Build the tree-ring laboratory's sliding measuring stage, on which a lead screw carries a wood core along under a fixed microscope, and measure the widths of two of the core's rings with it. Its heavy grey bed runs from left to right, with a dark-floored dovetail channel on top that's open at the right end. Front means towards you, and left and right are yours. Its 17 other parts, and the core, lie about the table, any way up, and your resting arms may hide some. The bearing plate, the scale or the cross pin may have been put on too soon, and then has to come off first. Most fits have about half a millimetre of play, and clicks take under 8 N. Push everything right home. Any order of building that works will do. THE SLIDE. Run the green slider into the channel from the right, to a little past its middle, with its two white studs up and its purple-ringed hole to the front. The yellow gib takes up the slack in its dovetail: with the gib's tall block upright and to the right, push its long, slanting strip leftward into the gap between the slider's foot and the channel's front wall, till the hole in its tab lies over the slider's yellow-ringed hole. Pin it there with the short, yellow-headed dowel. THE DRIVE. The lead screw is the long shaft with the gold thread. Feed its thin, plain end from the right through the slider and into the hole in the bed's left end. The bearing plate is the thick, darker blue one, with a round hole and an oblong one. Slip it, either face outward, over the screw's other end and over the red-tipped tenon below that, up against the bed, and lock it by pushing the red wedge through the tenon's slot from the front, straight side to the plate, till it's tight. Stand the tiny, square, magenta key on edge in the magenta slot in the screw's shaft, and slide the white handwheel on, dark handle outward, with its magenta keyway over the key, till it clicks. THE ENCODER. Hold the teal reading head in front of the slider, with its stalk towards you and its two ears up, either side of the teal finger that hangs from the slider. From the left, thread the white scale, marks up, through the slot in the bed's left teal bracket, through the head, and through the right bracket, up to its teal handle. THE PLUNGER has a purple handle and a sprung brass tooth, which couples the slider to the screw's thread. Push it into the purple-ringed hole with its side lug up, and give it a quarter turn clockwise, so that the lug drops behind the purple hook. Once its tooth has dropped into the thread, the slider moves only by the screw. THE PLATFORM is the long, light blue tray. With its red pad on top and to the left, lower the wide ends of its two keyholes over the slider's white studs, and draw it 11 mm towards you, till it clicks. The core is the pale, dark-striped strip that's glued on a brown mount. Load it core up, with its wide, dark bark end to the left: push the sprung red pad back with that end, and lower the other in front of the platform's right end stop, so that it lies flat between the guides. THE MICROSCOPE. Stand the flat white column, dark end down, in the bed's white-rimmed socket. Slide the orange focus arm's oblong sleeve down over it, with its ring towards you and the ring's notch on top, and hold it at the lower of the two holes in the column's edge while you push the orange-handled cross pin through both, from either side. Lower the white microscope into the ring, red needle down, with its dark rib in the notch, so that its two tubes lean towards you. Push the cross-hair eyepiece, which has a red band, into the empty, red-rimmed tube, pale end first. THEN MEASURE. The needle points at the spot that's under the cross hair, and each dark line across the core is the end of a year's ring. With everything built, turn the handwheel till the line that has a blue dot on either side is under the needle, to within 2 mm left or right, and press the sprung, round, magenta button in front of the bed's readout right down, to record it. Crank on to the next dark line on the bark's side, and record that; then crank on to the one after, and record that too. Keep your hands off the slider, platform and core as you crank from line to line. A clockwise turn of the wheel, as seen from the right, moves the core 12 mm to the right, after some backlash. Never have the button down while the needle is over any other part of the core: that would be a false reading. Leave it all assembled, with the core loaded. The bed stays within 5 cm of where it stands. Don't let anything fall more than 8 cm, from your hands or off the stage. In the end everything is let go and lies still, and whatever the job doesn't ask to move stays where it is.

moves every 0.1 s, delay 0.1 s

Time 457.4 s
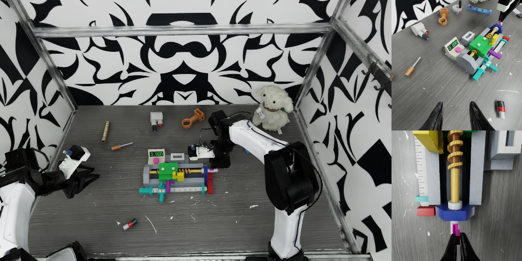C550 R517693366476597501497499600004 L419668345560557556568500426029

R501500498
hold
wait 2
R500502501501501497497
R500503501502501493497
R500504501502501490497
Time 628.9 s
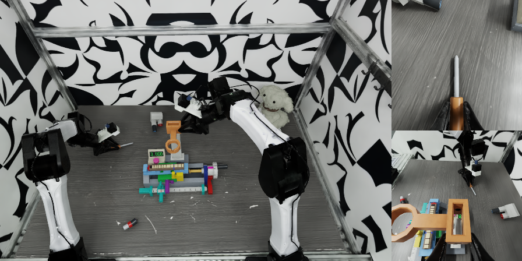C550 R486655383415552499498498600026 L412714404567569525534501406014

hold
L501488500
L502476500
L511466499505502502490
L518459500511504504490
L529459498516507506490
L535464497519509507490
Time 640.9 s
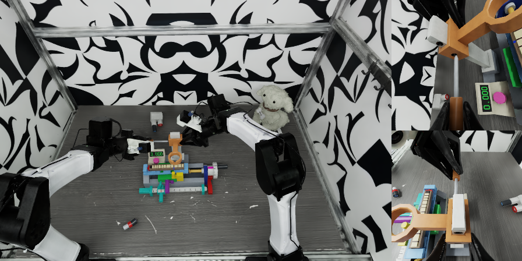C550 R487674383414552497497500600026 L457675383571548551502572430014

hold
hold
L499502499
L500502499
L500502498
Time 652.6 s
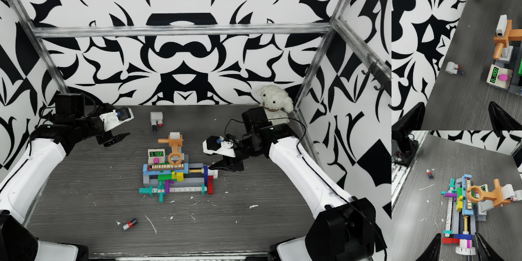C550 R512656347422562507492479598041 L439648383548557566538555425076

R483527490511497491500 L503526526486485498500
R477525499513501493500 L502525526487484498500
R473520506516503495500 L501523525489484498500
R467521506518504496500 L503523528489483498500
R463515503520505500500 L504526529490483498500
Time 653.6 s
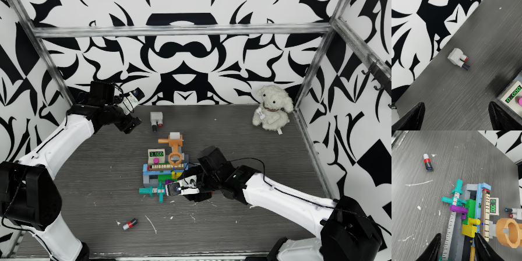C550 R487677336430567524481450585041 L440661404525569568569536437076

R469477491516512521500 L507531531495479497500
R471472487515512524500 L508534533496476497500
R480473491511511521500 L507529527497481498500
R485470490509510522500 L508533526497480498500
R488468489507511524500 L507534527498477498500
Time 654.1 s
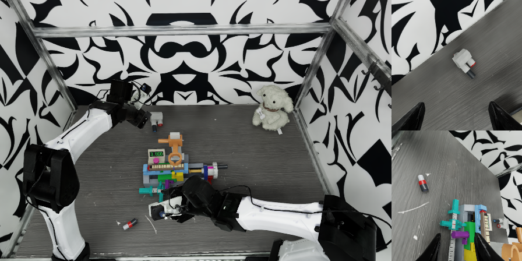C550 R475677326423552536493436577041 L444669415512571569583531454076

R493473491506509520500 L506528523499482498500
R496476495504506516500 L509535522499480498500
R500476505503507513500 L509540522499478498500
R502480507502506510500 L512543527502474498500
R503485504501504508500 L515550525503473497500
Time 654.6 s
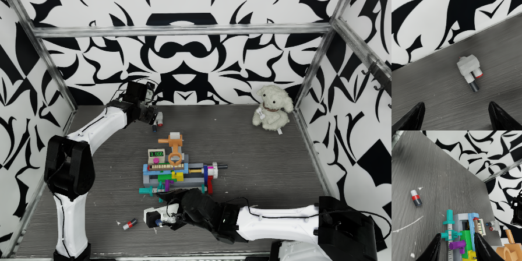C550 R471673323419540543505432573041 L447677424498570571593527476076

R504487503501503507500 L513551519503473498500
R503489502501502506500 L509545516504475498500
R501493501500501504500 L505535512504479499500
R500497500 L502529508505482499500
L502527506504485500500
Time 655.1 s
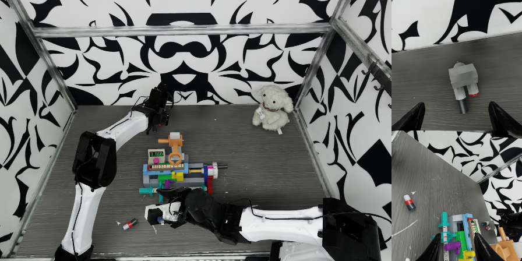C550 R472670324418534545512432572041 L453690431482567572597523503076

L503527505503487501500
L503527503501490502500
L503527500500492502500
L502527498500493503500
L503527499500493503500
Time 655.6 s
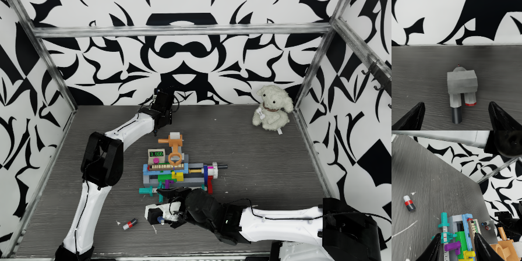C550 R472669324418534545512432573041 L454693434474563573597520517076

L504528500500494503500
L505529499500494503500
L503527498499495503500
L501524497498496503500
L501521498498497504500
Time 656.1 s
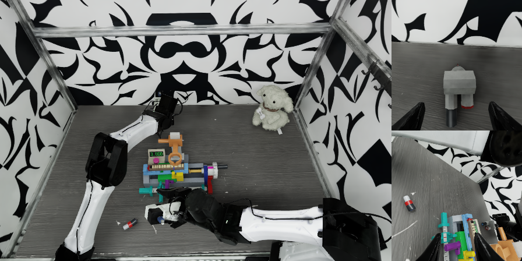C550 R472669324418534545512432573041 L455696434471561574596518523076

L500520497498498504500
L500521497497499504500
L500523495496499504500
L500522495496499504500
L501516496497500503500
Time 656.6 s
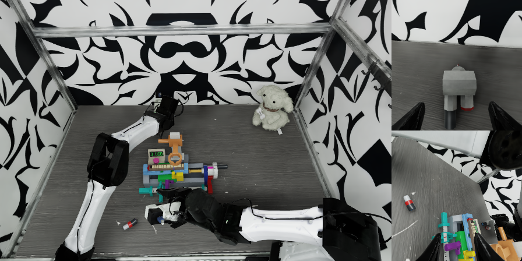C550 R472670324418534545512432573041 L455698435469561573595519525076

L500506497
L499499499
L498497499
L498497499
L498498499
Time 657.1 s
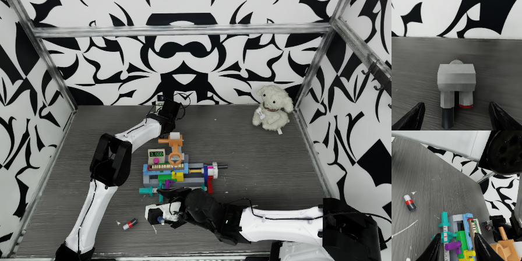C550 R472670324418534545512432573041 L456702434468561572595521524076

L498498499
L499498499
L499498499
L499498499
L499498499
L500497500
L501495501
L501495501
L501495501
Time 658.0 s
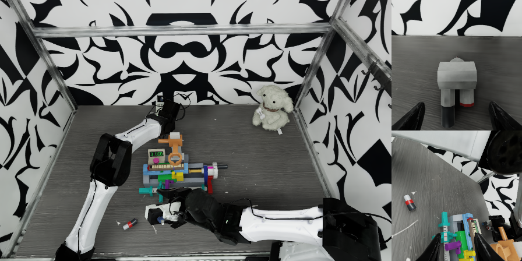C550 R472670324418534545512432573041 L456703433467562571595522524076

L497501508
L494505514502499500500
L492509518
L491514520
L491526516
L493532513
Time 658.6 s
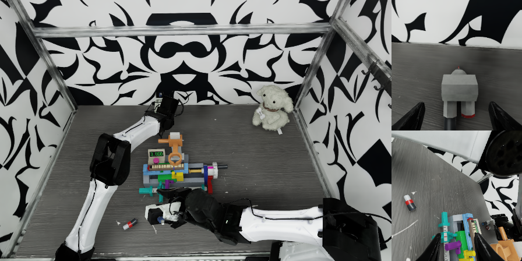C550 R472670324418534545512432573041 L454699437467559574595520525076

L495531511
L498524509
L498521509
L497521510
L496524510
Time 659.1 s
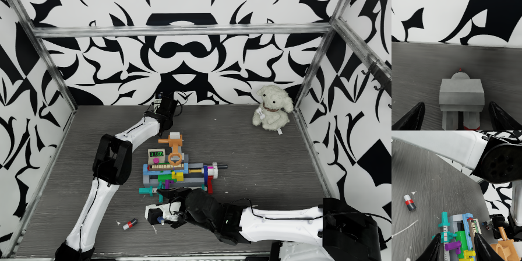C550 R472670324418534545512432573041 L453703440466560573594522526076

L496526508
L497525506
L499522505
L500520504
L501520503
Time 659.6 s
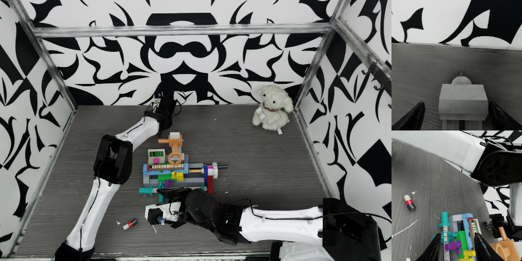C550 R472670324418534545512432573041 L452704442466559573594522526076

L500521502
L499520502
L499513501
L499503502
L501496502
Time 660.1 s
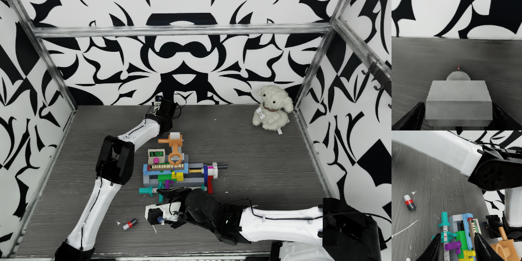C550 R472670324418534545512432573041 L451710442467562571594522525076

L502494502
L502496501
L501497500
hold
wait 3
L501499499501500500465
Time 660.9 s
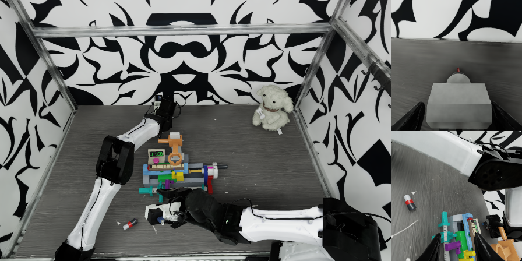C550 R472670324418534545512432573041 L451709442467561572594522525076

L501499500501500500464
L500499499500500500480
L500499499500500500488
L500499499500500500488
L500499499500500500488
hold
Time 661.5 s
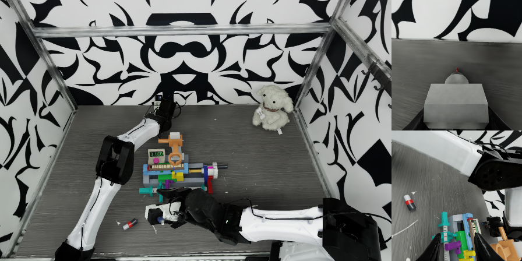C550 R472670324418534545512432573041 L452709443467561572594522525054

hold
hold
hold
L499487499
L499474499
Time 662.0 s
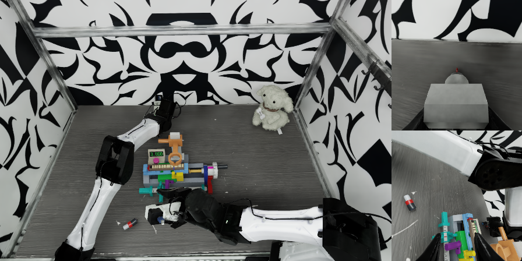C550 R472670324418534545512432573041 L452709443467561572594522525054

L495457497499500498490
L492441496498501495490
L486423492499501491490
L488427497502500491490
L483421495503499489490
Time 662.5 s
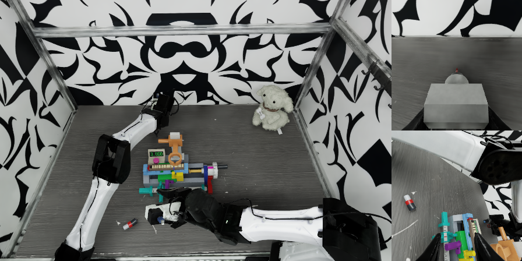C550 R472670324418534545512432573041 L449702439469567568595522521054

L487432480498500486490
L491441464493501482490
L494450455491500482490
L498459453491499482490
L501469455490499483490
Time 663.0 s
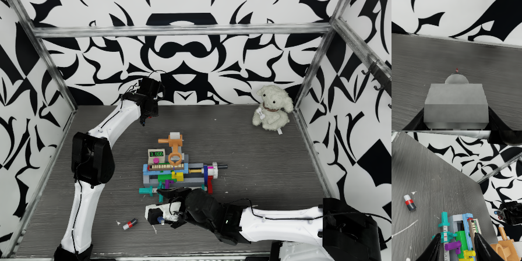C550 R472670324418534545512432573041 L445681429480575563597508522054

L501480454489498485490
L499483453489498485490
L498481452489497486490
L498480468494498489490
L499478469495497489490
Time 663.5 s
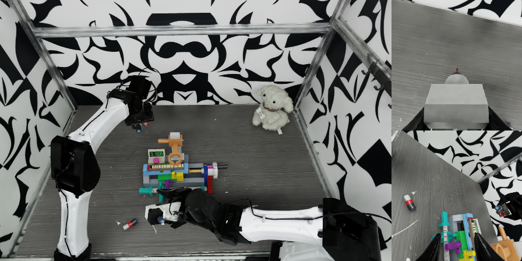C550 R472670324418534545512432573041 L445676411492586550597496523054

L499481465494497489490
L498483456491496488490
L497480453491496487490
L497479453491495487490
L498481452490495487490
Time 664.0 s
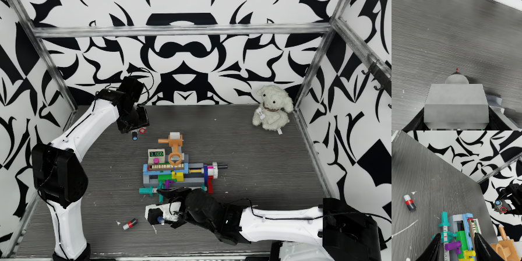C550 R472670324418534545512432573041 L444672398499591542595488527054

L500486466493496490490
L500489465492497491490
L500490462491496490490
L499489454489495489490
L498486450489495489490
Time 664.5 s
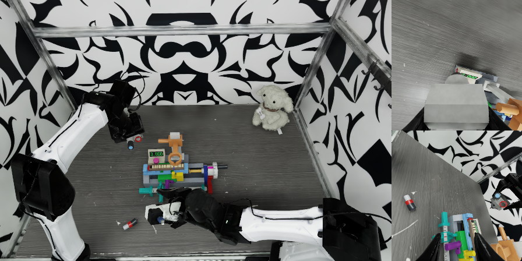C550 R472670324418534545512432573041 L444668381508595532592480534054

L499485449489494489490
L500487448489494489490
L501492462491496491490
L501493462490495491490
L501494460489495491490
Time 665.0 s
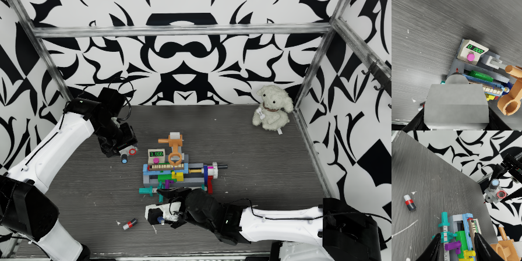C550 R472670324418534545512432573041 L443664364516596522588476542054

L500494452488494490490
L501492463491495492490
L501491462490495491490
L502493460489495491490
L502496452486494490490
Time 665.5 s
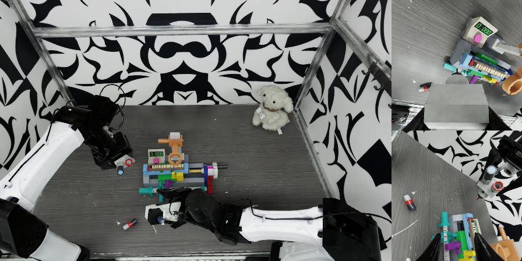C550 R472670324418534545512432573041 L443663351523596515583473549054

L508500450485494490490
L514504453485493489490
L523515472488495491490
L530522489491497493490
L533523504495498495490
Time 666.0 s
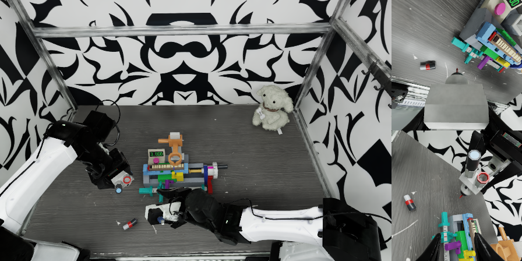C550 R472670324418534545512432573041 L445667336530595503577474558054

L533523511497498496490
L530523511498498496490
L527520509498498497490
L521515507498498497490
L518512505498498497490
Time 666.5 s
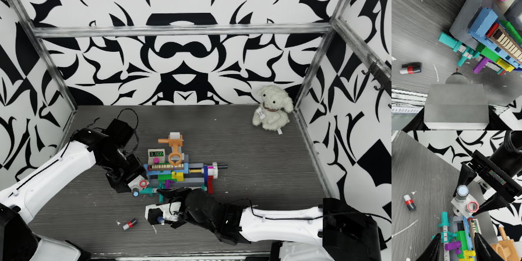C550 R472670324418534545512432573041 L455676339532595502577473559054

L515511503498498498490
L514510501498499498490
L513509500497499499490
L511508500497499499490
L510508500497500499490
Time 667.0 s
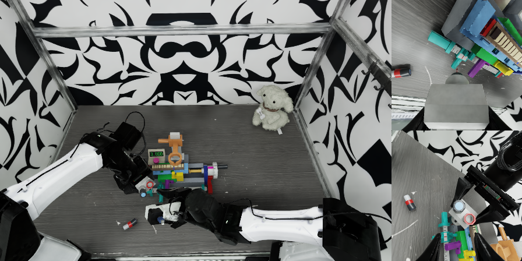C550 R472670324418534545512432573041 L460680340533594503575471559054

L509509499497500499490
L509509499497500499490
L508507499497500500490
L506504499497500500490
L504503498497500500490
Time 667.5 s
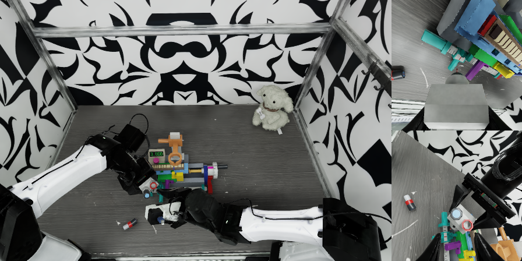C550 R472670324418534545512432573041 L462682340534594503575471559054

L503502498497500500490
L503502498496500500490
L502502497496500500490
L502501498497500500490
L503498499
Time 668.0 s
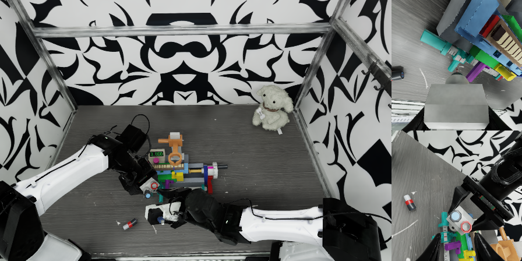C550 R472670324418534545512432573041 L462684340534594502575472560054

L503496499
L503496499
L502496500
L501497501
hold
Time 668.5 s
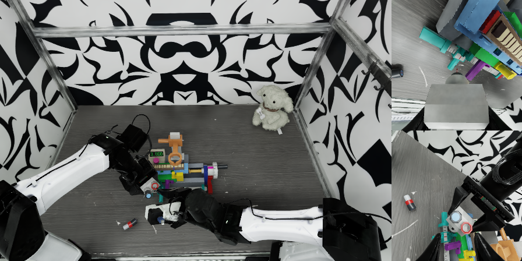C550 R472670324418534545512432573041 L463683340534594501575472560054

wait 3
R494503505
R488507510500501499500
R488507510
R485505511
R484499511
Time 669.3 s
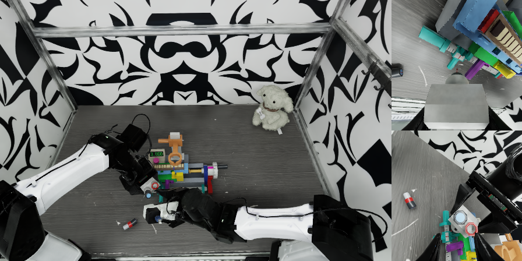C550 R471673325419537546510433573041 L463683340534594501575472560054

R483496511502500503500
R484498509502500502500
R486498507
R486498507
R488497506
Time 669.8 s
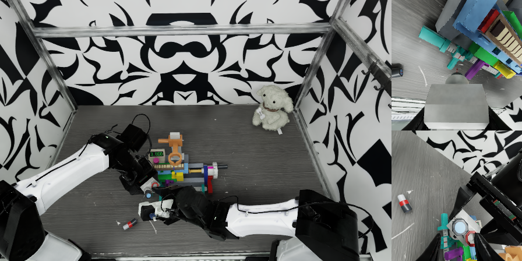C550 R467675328419537546511432572041 L463683340534594501575472560054

R488498507
R488499507
R488499507
R491498505
R493498504
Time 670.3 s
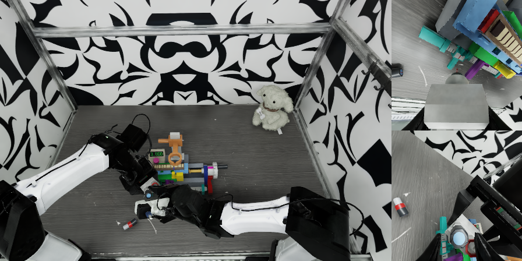C550 R464675329419536547511432572041 L463683340534594501575472560054

R494497503
R494497503
R494498503
R496498503
R498500502
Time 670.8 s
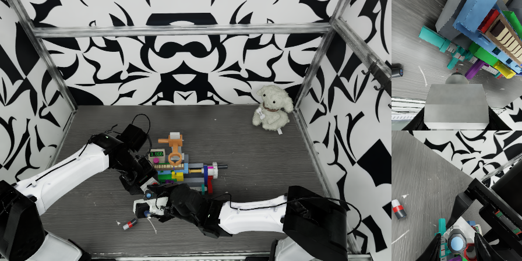C550 R463675329419535547512432572041 L463683340534594501575472560054

hold
hold
R499500499500499500467
R500500500500499500467
R500500500500500500484
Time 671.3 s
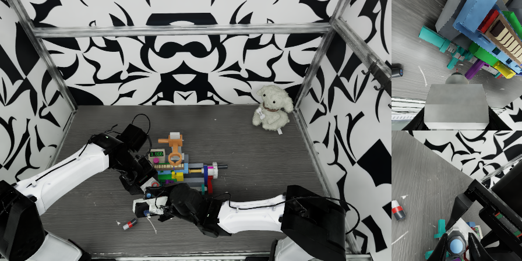C550 R462675330418535546511432572022 L463683340534594501575472560054

R500498501500501501489
R500498501500501501489
R500498501500501501489
hold
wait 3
L500501499500500500517
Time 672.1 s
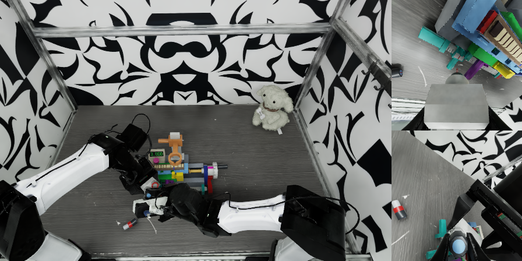C550 R462675329418536546511432572020 L463683340534594501575472560054

L500501499500500500517
L500501499500500500513
hold
hold
hold
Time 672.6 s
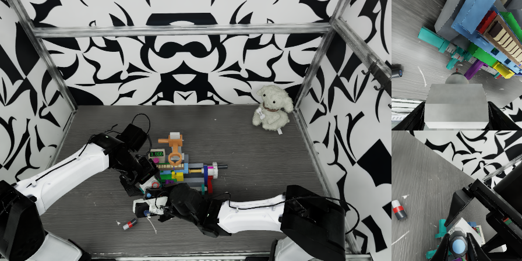C550 R462675330419535546511432572020 L463683340534594502575472560069

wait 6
L496494499
L493487500
L490478501
L489469503
L487466507504501496500
L485469508506503495500
